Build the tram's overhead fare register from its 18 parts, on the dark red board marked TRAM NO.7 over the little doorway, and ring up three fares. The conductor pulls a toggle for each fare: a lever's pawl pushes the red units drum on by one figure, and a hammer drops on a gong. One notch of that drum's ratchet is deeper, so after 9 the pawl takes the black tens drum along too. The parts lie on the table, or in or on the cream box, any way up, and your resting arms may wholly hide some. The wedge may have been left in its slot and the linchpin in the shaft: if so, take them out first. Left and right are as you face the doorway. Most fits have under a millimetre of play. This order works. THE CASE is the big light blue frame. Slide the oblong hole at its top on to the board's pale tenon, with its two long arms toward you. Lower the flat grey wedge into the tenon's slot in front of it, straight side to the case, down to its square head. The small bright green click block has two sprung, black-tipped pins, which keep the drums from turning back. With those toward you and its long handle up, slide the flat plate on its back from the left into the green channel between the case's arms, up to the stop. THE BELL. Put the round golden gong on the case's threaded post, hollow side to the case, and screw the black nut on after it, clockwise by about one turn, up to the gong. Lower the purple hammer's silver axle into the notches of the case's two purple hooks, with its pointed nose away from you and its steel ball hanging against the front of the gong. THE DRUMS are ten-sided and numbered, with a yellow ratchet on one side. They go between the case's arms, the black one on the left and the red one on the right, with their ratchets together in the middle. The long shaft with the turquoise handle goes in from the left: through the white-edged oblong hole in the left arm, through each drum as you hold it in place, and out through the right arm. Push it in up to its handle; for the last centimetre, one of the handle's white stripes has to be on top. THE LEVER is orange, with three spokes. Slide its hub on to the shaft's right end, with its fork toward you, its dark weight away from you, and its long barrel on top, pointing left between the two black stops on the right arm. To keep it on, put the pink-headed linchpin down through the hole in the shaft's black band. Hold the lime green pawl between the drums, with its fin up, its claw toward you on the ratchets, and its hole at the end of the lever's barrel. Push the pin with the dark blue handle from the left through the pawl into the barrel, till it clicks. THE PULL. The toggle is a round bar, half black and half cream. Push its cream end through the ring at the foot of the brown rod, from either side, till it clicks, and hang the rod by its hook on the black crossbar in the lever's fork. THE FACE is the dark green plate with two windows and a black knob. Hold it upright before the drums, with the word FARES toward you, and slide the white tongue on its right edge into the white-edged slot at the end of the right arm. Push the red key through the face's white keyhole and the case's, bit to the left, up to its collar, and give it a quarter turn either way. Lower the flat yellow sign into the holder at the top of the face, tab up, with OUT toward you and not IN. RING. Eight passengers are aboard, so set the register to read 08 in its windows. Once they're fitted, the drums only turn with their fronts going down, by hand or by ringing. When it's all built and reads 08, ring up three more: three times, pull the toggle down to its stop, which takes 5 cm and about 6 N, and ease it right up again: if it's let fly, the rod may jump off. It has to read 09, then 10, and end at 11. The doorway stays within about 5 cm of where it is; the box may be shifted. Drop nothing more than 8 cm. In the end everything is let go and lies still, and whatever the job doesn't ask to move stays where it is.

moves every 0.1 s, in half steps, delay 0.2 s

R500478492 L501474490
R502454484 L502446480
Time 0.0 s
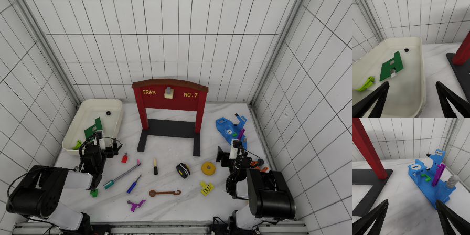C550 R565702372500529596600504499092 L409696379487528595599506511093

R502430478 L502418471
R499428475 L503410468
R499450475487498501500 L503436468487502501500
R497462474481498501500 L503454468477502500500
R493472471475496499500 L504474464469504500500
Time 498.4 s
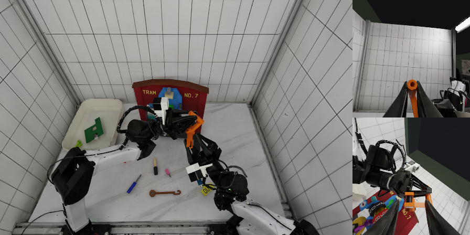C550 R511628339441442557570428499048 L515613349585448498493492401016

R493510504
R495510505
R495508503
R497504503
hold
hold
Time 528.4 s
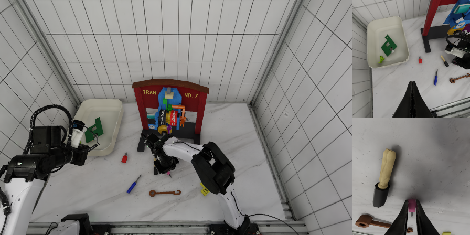C550 R488720348501600499584499554013 L412658343514575564597501478000

R475422499507502506490
R460418493508502508490
R446414485511504513490
R436412482510506515490
R437410480510508517490
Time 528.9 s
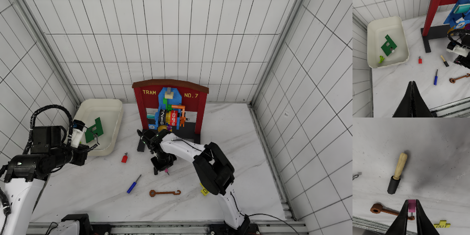C550 R485712348501600499584500555013 L412658343514575564597501478000

R437406480509510521490
R456426486508510517490
R463424485505510518490
R460416487504510522490
R454404487506510524490
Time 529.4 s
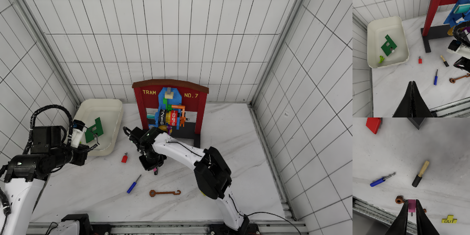C550 R473701344493600502584505555013 L412658343514575564597501478000

R455392490506508531490
R463388492504508532490
R468382495503510534490
R478398498504510530490
R485392502504508532490
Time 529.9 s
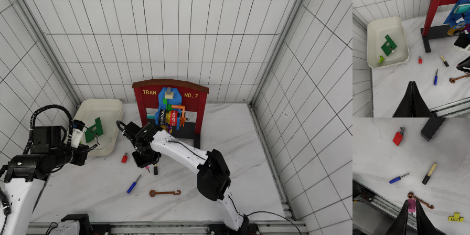C550 R465688342481598502584515552013 L412658343514575564597501478000

R492384506502506536490
R492366512503506542490
R496380513506506537490
R506380516508504540490
R511380520508502540490
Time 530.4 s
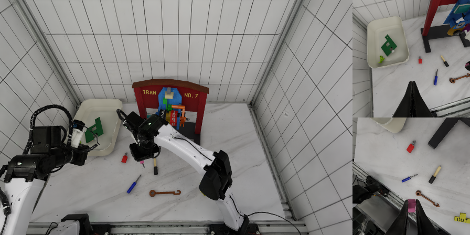C550 R462675343467595500582528550013 L412658343514575564597501478000

R515370529508502546490
R511384526510500538490
R516384523514498539490 L510498517501504504500
R518382524515496542490 L522494533502508509500
R527374530519494545490 L528490549504510516500
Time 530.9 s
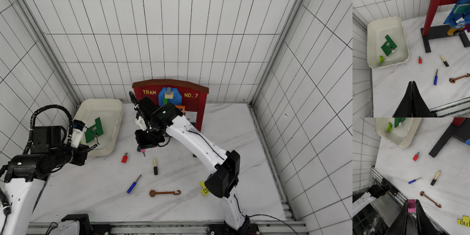C550 R464664348453588501579541546013 L412658343514575564597501478000

R521388529520496541490 L514484546508504515500
R522384531526494542490 L518474553516502517500
R524382532527494543490 L528472558517502519500
R530378540531492546490 L545466569521506522500
R524396532529494537490 L526470557518500517500
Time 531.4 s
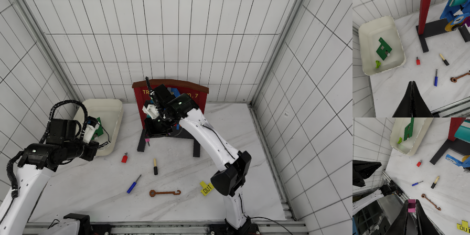C550 R470652354439579502571553547013 L420660349515578560594507467000

R526394532533494538490 L529472552520498516500
R531392531537492539490 L539470548522498517500
R540384536540492542490 L558468552524502519500
R552386546545494541490 L567470550526504518500
R550390543548494538490 L567470544527502516500
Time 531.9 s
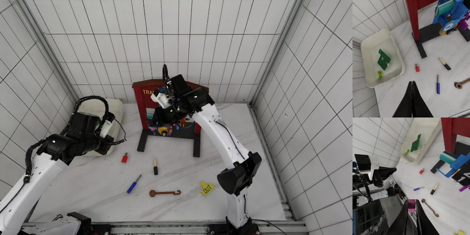C550 R476642362427568508561560552013 L432659357513576563589519459000

R546398538548492536490 L564468539529500514500
R547402534552490535490 L568466533530500512500
R551404533555490532490 L571468530532498513500
R552404531556492530490 L570468526530498511500
R550408529558492529490 L572472524533498509500
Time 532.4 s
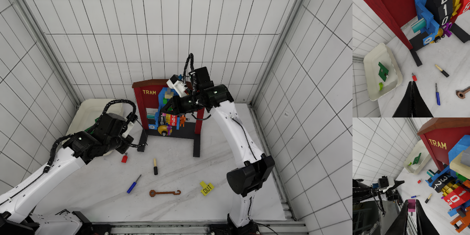C550 R488634373417553518552561560013 L449660361512571569582532452000

R551414527561492527490 L571472522533498507500
R552420523562492523490 L573474520534500505500
R552424523564492522490 L572486526532500505500
R551430518566492518490 L571496534532500505500
R550434514566492516490 L569504536531500507500
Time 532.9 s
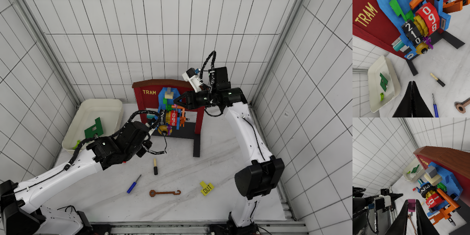C550 R499631383412539527545554571013 L467660361514563577575544450000

R551444512569492515490 L565518543529500506500
R551452510571494514490 L561524550529500506500
R537450502561494511490 L539514546524498505500
R532456496562494509490 L528510547522498504500
R529462493564494508490 L520504547520496502500
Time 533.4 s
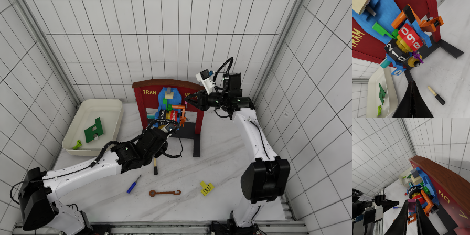C550 R510634389409526533542541581013 L481666366516553583571553453000

R531486486565494506490 L513506549518496501500
R531498486565494504490 L506512545512496503500
R521500477565494504490 L496506536510494503500
R512492472563494503490 L492498527508494502500
R505478468559496504490 L493492517508494500500
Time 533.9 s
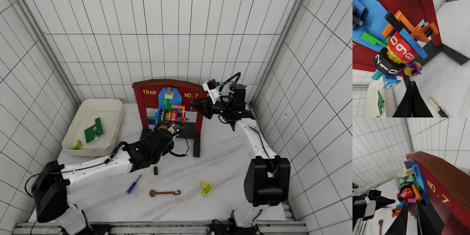C550 R515643391408518536540528587013 L487669371517548586569556455000

R494462476553496502490 L494494515506494500500
R488454482545498502490 L492494514506494502500
R485452486537498502490 L492496514506494502500
R485462487531498502490 L490498512504494501500
R487468488524500503490 L493498510
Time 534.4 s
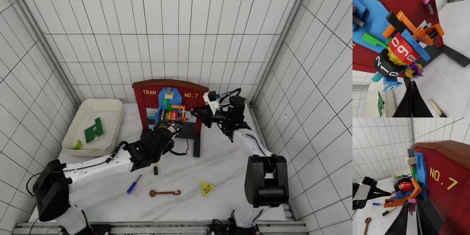C550 R516652389407511536537514592013 L487669373517547587569557456000

R488472492520502502490 L494498507
R488476497518502501490 L497498503
R488480499516502502490
R487484503514504502490
R491486502512504501490
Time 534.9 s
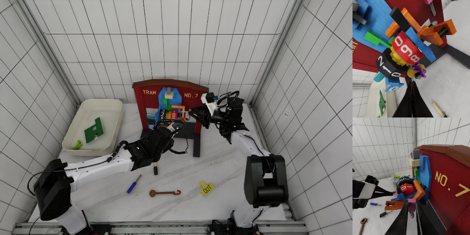C550 R513651388407508535535507593013 L486669374514545588570558459000

R495486503512504501490
R499482502512506501490
R500482500512506501490
R500482500512504503490
R500480500512504503490
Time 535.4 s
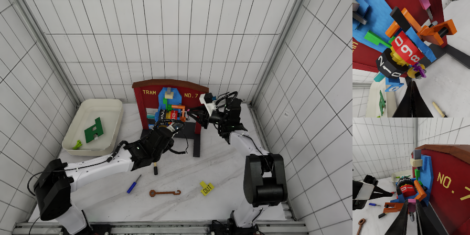C550 R512652388406508535535506594013 L486669374514545588570558459000

R500478500510504503490
R501480498508502502490
R501484498
R501488496
R501490496
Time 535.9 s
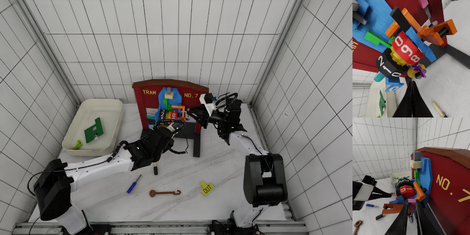C550 R512651389407505536536502593013 L486669374514545588570558459000

R501492496
R499494496
R501494496
R501496498
hold
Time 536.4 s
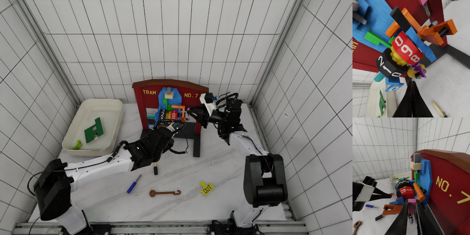C550 R512650388407505536536501593013 L486669374514545588570558459000

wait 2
R498504499
R498508499499502502490
R496510499501504504490
R496510499503504505490
R496504501505504505490
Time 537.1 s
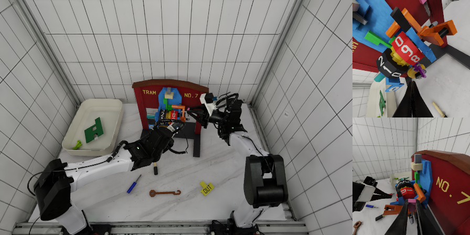C550 R512650388407504536536502593013 L486669374514545588570558459000

R497498503507504506490
R497502503507504506490
R495506503505504505490
R497506503503504503490
R498504506
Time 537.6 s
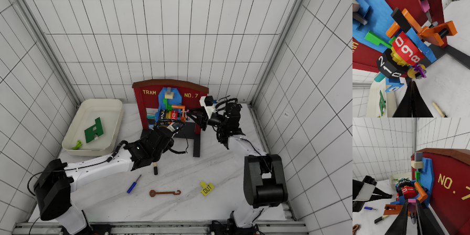C550 R511652387408501538538502592013 L486669374514545588570558459000

R500504506
R498504506
R498504506
R499506504
R499508504
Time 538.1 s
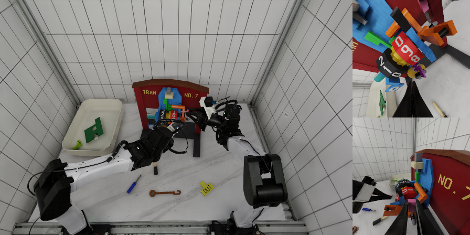C550 R511652387408500539539501592013 L486669374514545588570558459000

R499508504
R499508504
R499510504
R501508502
R501506502
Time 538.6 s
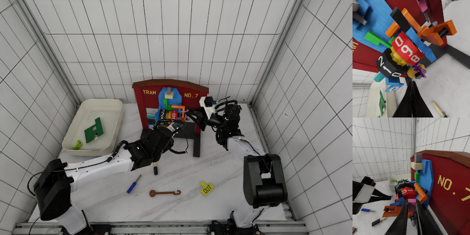C550 R511652387408499540540500592013 L486669374514545588570558459000

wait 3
R504506501
R505508504498500501490
R505512504
R504510501496498501490
R502506499
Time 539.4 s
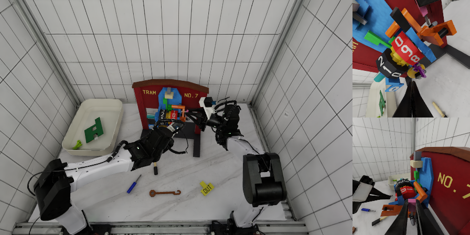C550 R510653388408500540540502592013 L486669374515545588570558459000

R502504499
R502504499
R502504499
R502506499
R502506499
R502508499
R502508499
R502508501
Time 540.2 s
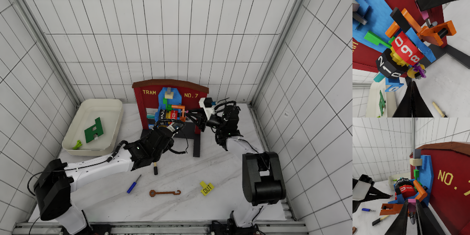C550 R510654388408500540540503592013 L486669374515545588570558459000

R502506501
R502506501
R504506501
R504510501
R504512501
R504514501
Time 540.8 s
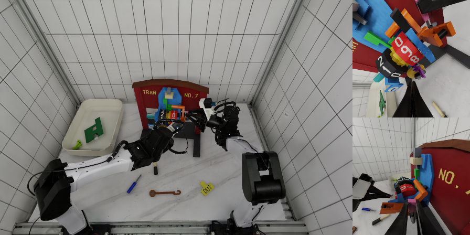C550 R510655388408500539539503592013 L486669374515545588570558459000

R504518501
R504516501
R504514501
R504506501498502499490
R504500501500502500490
